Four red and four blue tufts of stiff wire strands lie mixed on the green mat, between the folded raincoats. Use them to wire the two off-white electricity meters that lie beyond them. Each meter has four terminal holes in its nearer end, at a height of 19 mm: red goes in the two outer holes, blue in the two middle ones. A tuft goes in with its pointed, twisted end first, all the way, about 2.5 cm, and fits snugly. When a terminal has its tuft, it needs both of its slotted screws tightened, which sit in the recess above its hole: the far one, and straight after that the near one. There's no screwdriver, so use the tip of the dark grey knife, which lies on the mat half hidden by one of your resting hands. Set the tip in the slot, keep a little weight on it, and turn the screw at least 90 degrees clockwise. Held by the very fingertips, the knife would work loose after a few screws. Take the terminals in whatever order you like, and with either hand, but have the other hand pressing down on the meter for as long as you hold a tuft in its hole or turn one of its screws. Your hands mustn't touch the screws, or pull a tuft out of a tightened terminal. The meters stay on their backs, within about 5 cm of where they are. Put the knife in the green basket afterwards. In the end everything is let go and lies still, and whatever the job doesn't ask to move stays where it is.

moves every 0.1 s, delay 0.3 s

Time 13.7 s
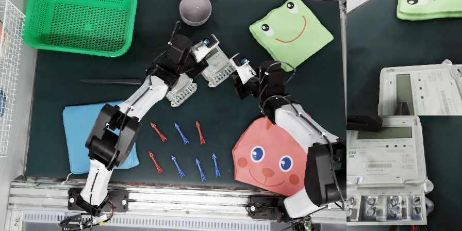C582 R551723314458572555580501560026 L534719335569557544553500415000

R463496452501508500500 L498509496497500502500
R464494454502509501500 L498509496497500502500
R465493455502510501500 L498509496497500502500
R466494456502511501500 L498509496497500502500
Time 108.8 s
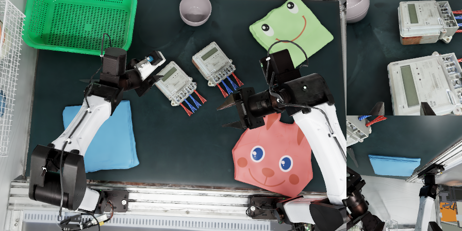C582 R536677274429569483526503404045 L483704319566566537547502412039

L439534473486528516500
L440536473487528516500
L445534476490526515500
L449532478492524514500
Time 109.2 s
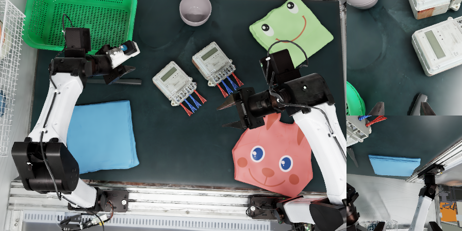C582 R536677274429569483526503404045 L462706321560577521528504404039

L462527479492519511500
L473522482493515508500
L485515484494511505500
L493511487494507503500
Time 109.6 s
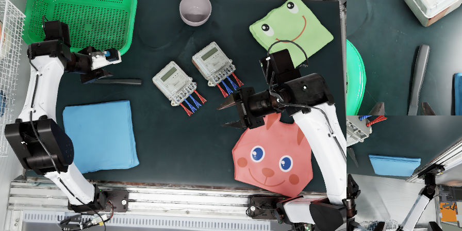C582 R536677275429569483526504404045 L447713319552585508510503401039

L496508490494504502500
L497508491494502501500
L497508492494502500500
L497508492494501500500
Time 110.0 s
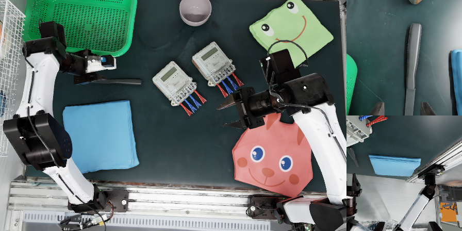C582 R536677275430569483526504404045 L445714318550587504503503400039

L498507493495501500500
L498504494496500500500
L499501497
hold
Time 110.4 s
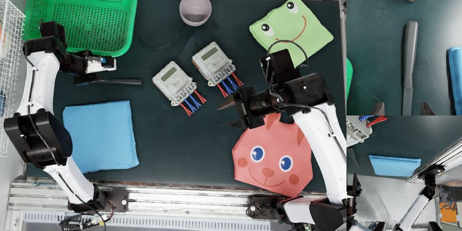C582 R536677275430569483526504404045 L445716316550587500502499400039

hold
hold
L503508501
L507515500
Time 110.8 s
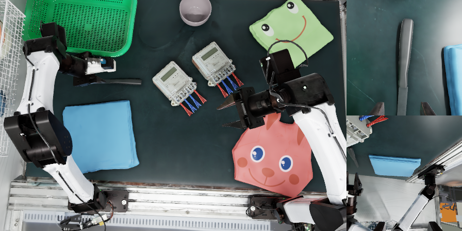C582 R536677275430569483526504404045 L444716315550587499502497400039

L512528499
L517539498
L516540501
L514536505
L509528507503499500500
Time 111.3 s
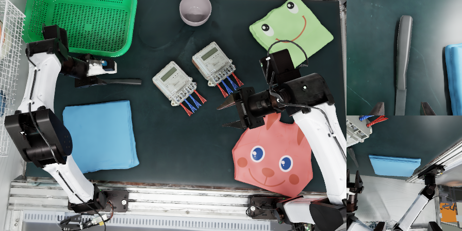C582 R536677275430569483526504404045 L446724313550587497502496400039

L506521506503499500500
L505513505503499500500
L506508503
L506505501
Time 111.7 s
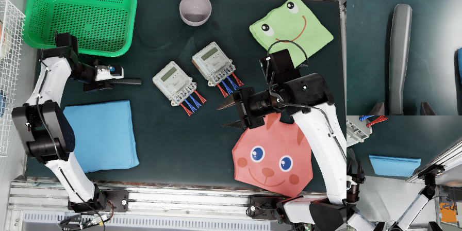C582 R536677275430569483526504404045 L447732314550587498501497400039

L506504500
L506504500
L506505500
L505504500500499500461
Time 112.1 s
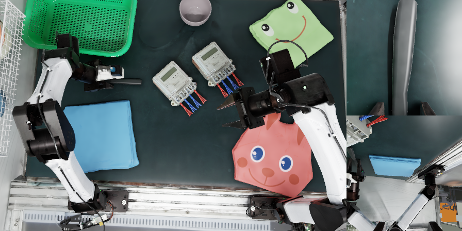C582 R536677275430569483526504404045 L447732315550587499501498400039

L504504499500500501461
L504504495498500501483
L503504495498501501486
L503504495498501501486
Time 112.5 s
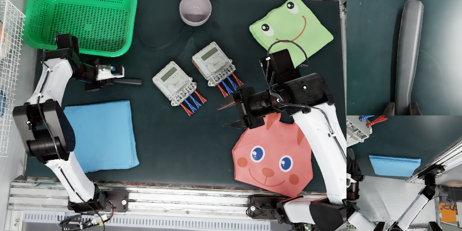C582 R536677275430569483526504404045 L448732316550586501503500400015

L503504495498501501486
L503500495
L503496495
L503484495
L503473495
L502459496
L500445499
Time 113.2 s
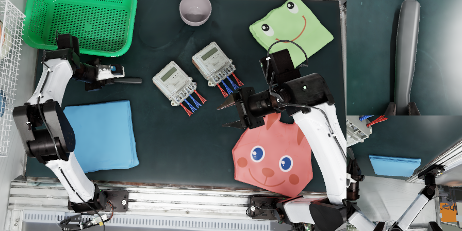C582 R536677275430569483526504404045 L448732315550587500503499400015

L502436501503499499490
L505433498503499497490
L518439487503497493490
L531447479503496489490
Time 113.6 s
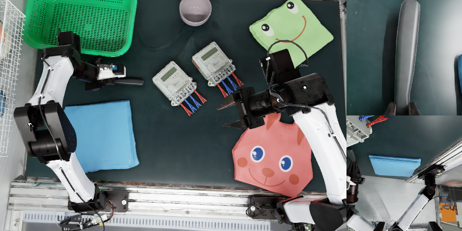C582 R536677275430569483526504404045 L449726315549587497502496400015

L548456468503494483490
L558462466504492479490
L563465469507490477490
L565465475509489476490
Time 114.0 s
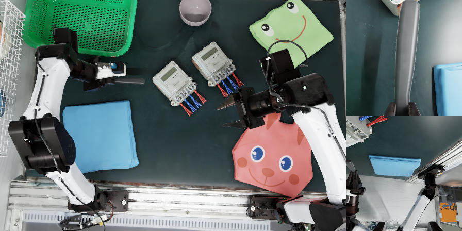C582 R536677275430569483526504404045 L456715307553585497504494400015

L565463479511488474490
L565461483512488473490
L565460484512488473490
L566459485513488472490
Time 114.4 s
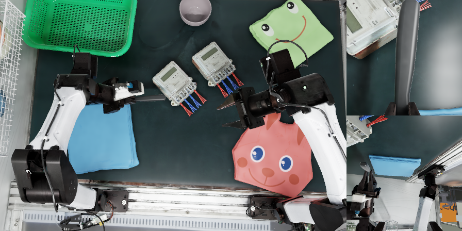C582 R536677275430569483526504404045 L475712290566575501511492401015

L567457487514487472490
L566454487514487471490
L562452493515486472490
L557450499516485473490
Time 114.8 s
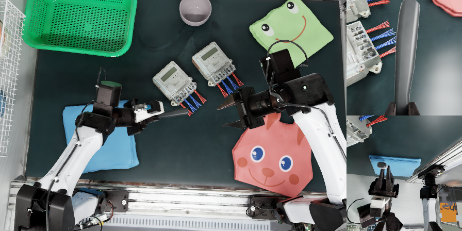C582 R536677275430569483526504404045 L497710273580560510519491402015

L544450508515486477490
L533450514515487479490
L519453521514489483490
L510461520512491487490
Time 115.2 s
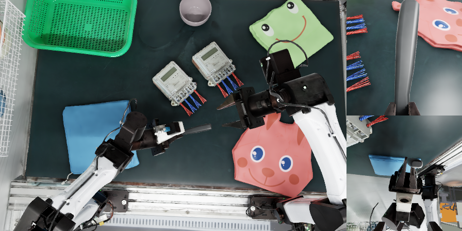C582 R536677275430569483526504404045 L512709264586548516523491403015

L506467517510494490490
L505471514509496492490
L504473511509498492490
L504473510509499493490
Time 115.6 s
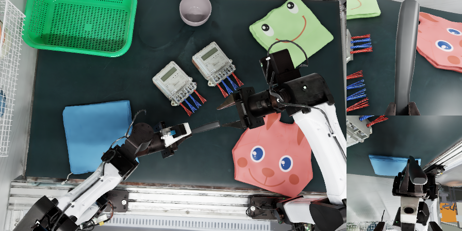C582 R536677275430569483526504404045 L516704267588540526531494405015

L504475509508499493490
L503479507507499495490
L502484506505499496490
L502490505503500498490
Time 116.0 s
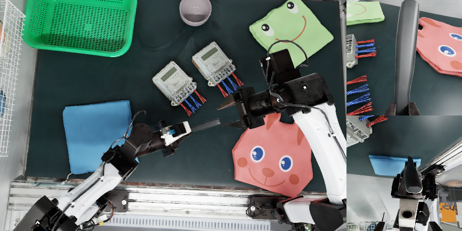C582 R536677275430569483526504404045 L517701268589536528532496405015

L501495504
L501497502
hold
hold
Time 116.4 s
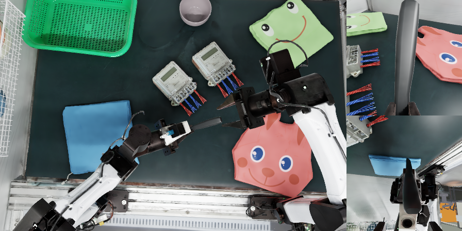C582 R536677275430569483526504404045 L517697269590532530532499405015

L500502499
L500502499
L500502499
L500502499
L499503499
L499503499
L499503499
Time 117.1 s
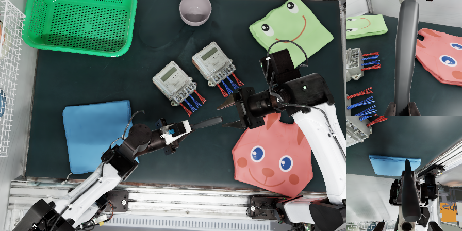C582 R536677275430569483526504404045 L518697269590532530531499405015

L500502499
hold
hold
hold
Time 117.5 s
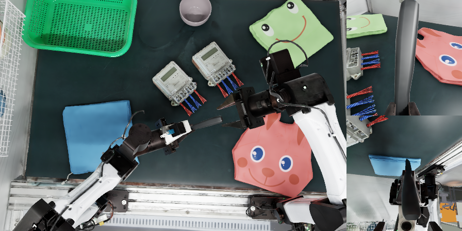C582 R536677275430569483526504404045 L517697269590532529531499405015

hold
R497504499499500501489
R494508498499500501489
R487517496499500502494
R481525492498500502500
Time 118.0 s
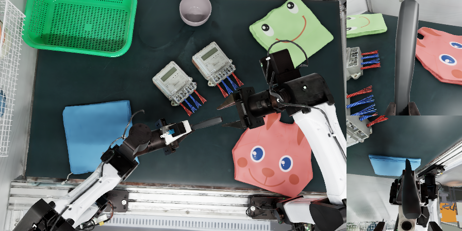C582 R536677275430569484526504404038 L517697269590533529531499405015

R476526490499500503500
R475521492501501504500
R478513496502501505500
R480507498503502505500
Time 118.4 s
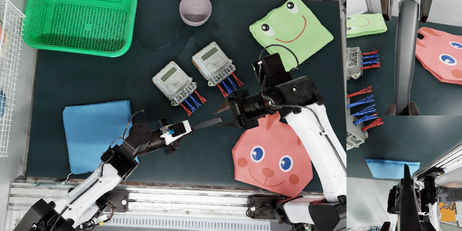C582 R531687272430569480528500404035 L517697269590533529531499405015

R484501499503502504500
R488499497502501504500
R492496497502501503500
R496495497
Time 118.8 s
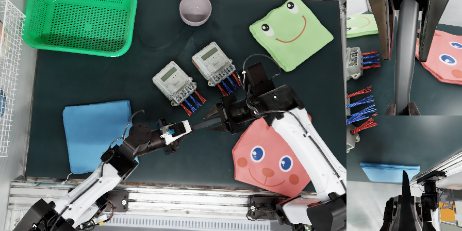C582 R526692272429568481527502404035 L517697269590533529531499405015

R497494496
R498494495
R498494494
R498494494
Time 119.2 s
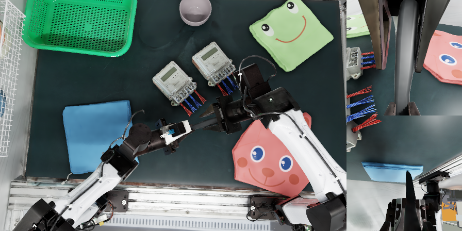C582 R525692273429568483527503404035 L517697269590533529531499405015

R498495495
R499497497
R499499498
hold
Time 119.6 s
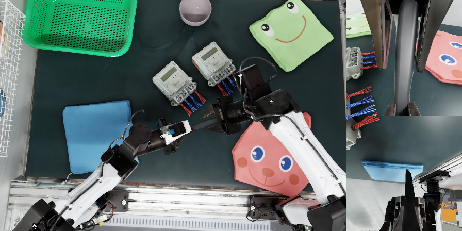C582 R525691272428567483526505404035 L517697269590533529531499405015

hold
hold
hold
R500500500500500500466
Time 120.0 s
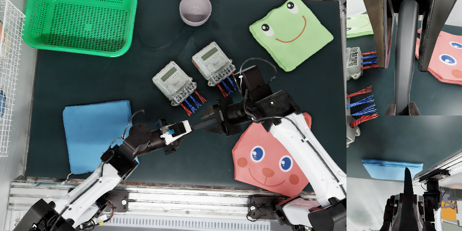C582 R524691271428567483526504404035 L517697269590533529531499405015

R500500500500500500466
R500500500500500500483
R500500500500500500483
R500500500500500500483
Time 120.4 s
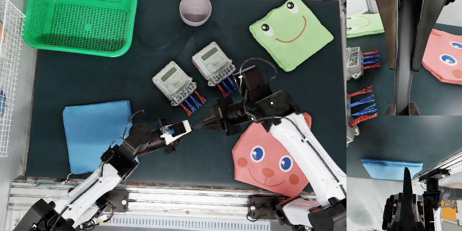C582 R524691271427567483526504404018 L517697269590533529531499405015

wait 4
L500501500500500500520
L500501500500500500520
L500501500500500500516
hold
hold
hold
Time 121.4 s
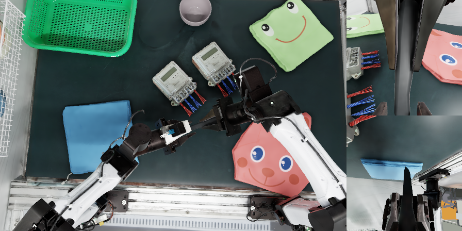C582 R524691271427567483526504404018 L517697269590532530532499405033

L496499499
L493498498
L484495494
L476491490
L471489488
L470490487
L478498500496501504500
L486504512493500507500
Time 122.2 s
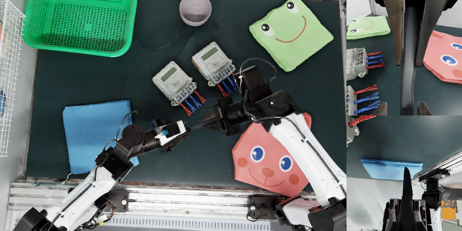C582 R524691271427567483526504404018 L512693269590530532533501406033

L500508534492498509500
L510503552493496510500
L515502563494495510500
L515502567494494511500
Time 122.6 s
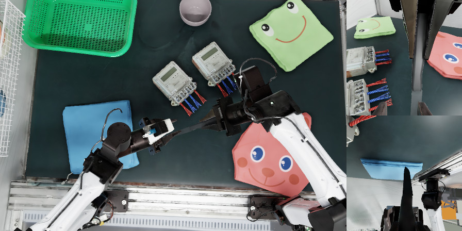C582 R524691271427567483526504404018 L506691273588534534536499407033

L516507566495493511467
L517513564494492511466
R502498503504497500490 L521524559494493511486
R505495505509493500490 L525531556494493511500
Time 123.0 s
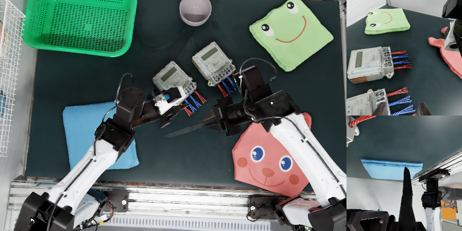C582 R524691271427567483526504404018 L514691298582544537542498409007

R511489512520485498490 L529535554494493510500
R517484519530477497490 L532535552495494509500
R523481525540469495490 L532534547495494508500
R529485527544464493490 L529533543495494508500
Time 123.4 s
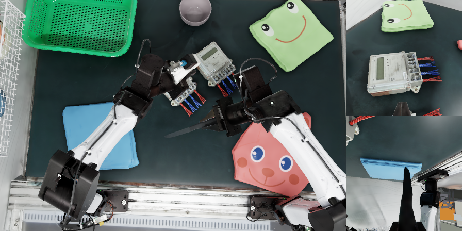C582 R525689271428567483531509405018 L522698317576551540548499412000

R531491527545459489490 L519531530495495507500
R531495527545456487490 L512529518495496505500
R531497528544454485490 L504529505494497504500
R531498528543452483490 L502527500495498502500
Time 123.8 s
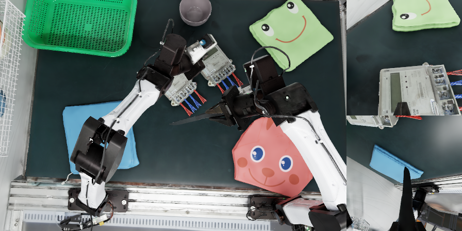C582 R531679280434575493561548436018 L533709333570557543551501414000

R531500529541450481490 L502524499496499501500
R530501529540449480490 L502521499
R531504530538448478490 L502520498
R531506530536447477490 L502520497
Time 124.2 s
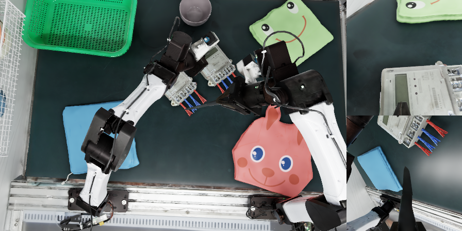C582 R537675287444583501582556485018 L533715334568560542552500415000

R530508532534446476490 L501520497
R530509532532445474490 L501519497
R529512533529445473490 L501517497
R529513534528444471490 L501516496497499501500
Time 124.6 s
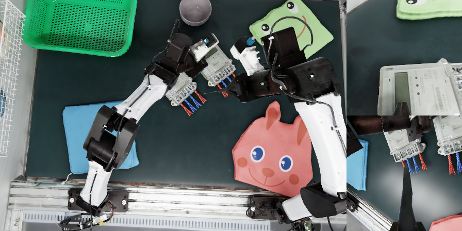C582 R543673295456589510582535545018 L533718335569559543552500415000

R529515535525443470490 L501514496497499501500
R529517535523443469490 L500514496497499501500
R528517534519446469490 L500513495497499501500
R527518532516449469490 L500513495497499501500
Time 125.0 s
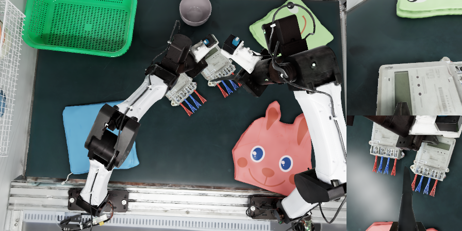C582 R550674306472594519544495590018 L533719335569558543553501415000

R523515526512460475490 L500513495496500502500
R520514520508469479490 L500513495496500502500
R516511514505481486490 L500513495496500502500
R512509512503489491490 L499513495496500502500
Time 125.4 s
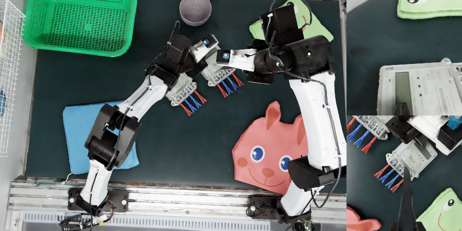C582 R554676313485596525497474597018 L533719335569557544553501415000

R510509510501495494490 L499512495496500503500
R509509509500497495490 L498512495496500503500
R509509509500499496490 L498512495496500503500
R508509508500500496490 L498512495496500503500
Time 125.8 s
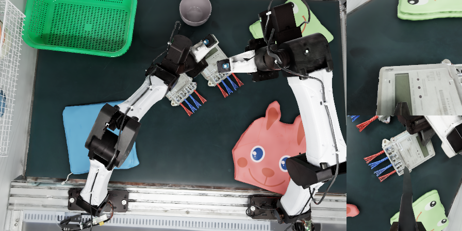C582 R556677314488596527483472594018 L534719335569557544553501415000

R507509506499500497490 L498511495497500502500
R504506504 L498510495497500502500
R501503502 L498510495497500502500
R500499501 L498510495497500502500
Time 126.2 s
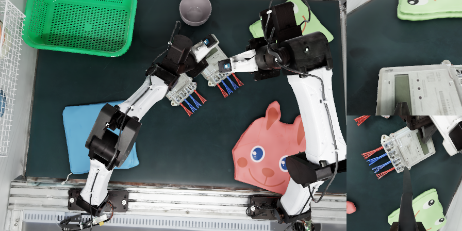C582 R558679316490596526481472594018 L534719336569557544553501415000

R499497500 L498510495497500502500
R499498500 L498510495497500502500
L498510495497500502500
L498510495497500502500
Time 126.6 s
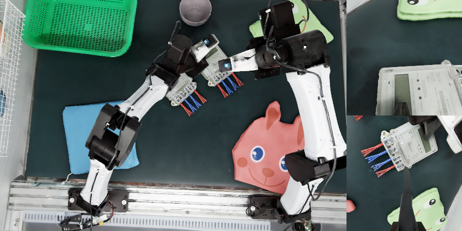C582 R558679316491596527481472594018 L534719336569557544553501415000

L498510495497500502500
L498510495497500502500
L498510495497500502500
R501504500 L498510495497500502500
R501506501498501500490 L498510495497500502500
R501506501 L498509495497500502500
R502507501 L498510495497500502500
R502508502498501500490 L498510495497500502500
R502507501 L498510495497500502500
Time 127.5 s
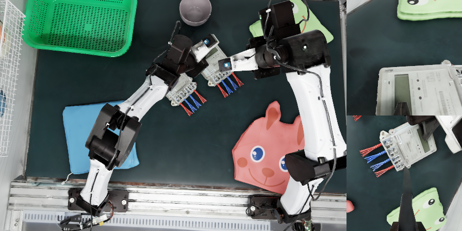C582 R558680317491596526481473594018 L534719336569557544553501415000

R501509501497501499490 L498510495497500502500
R500510502 L498510495497500502500
R500509502 L498510495497500502500
R501504501 L498510495497500502500
